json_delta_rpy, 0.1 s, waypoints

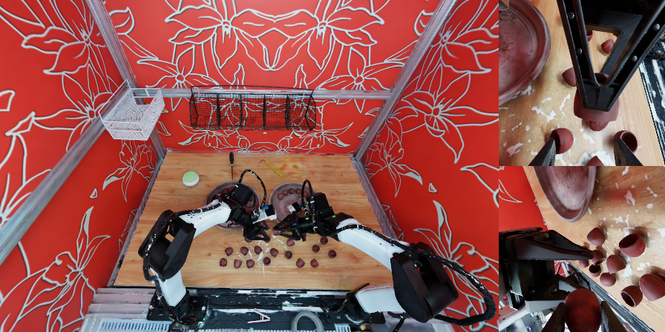R 238 -55 118, 2 86 -51, -27 -49 -83, 28. L 239 -6 91, -21 -75 -62, -96 3 29, 51. Camera -92 60 861, 66 0 -75, 1 -100 1

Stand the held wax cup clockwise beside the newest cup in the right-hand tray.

{"right": {"position": {"x": 25.5, "y": -42.5, "z": 5.8}, "rotation": {"roll": -12.0, "pitch": 0.8, "yaw": -5.9}, "grip": 0.24}, "left": {"position": {"x": -22.1, "y": 40.9, "z": 24.5}, "rotation": {"roll": 3.7, "pitch": 1.2, "yaw": 19.2}, "grip": 0.48}}
